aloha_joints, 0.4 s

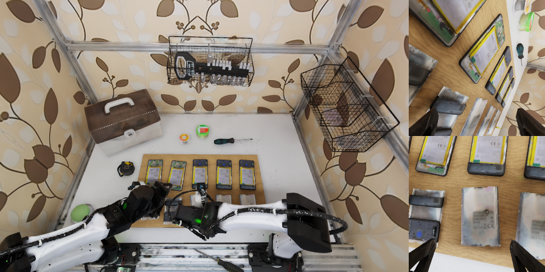R joints 78 89 54 -40 28 70, 140 -20 80, 50 13 -86, 10 -99 -9, 89. L joints -47 52 15 -3 -10 -95, 204 120 81, 63 -45 -64, 50 -40 77, 88. Camera -123 -33 894, 61 0 -79, 0 -100 1
[-0.819, 0.901, 0.266, -0.059, -0.166, -1.660, 0.96, 1.356, 1.560, 0.940, -0.693, 0.481, 1.219, 0.98]

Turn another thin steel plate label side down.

[-0.778, 0.846, 0.194, 0.115, -0.086, -1.771, 0.97, 1.477, 1.617, 0.876, -0.645, 0.686, 1.255, 0.98]
